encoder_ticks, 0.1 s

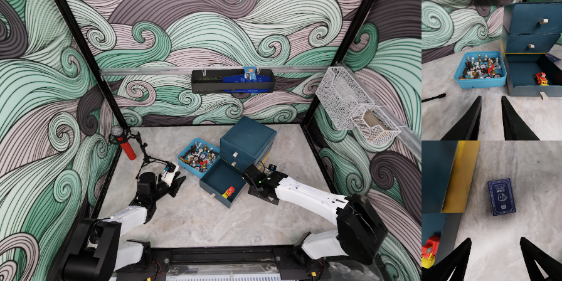R joints 39 81 49 -49 26 64, 244 -197 82, 39 -24 -89, -45 -89 4, 80. L joints -8 72 16 33 29 12, 312 173 119, 72 -60 -34, -64 -77 0, 32. Camera -130 38 871, 65 0 -76, -2 -100 -1
2491,2971,2610,1488,2341,2774,80,1955,2872,2228,2429,2382,2181,32

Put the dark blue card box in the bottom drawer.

2413,2920,2556,1598,2312,2604,80,1955,2872,2228,2429,2382,2181,32
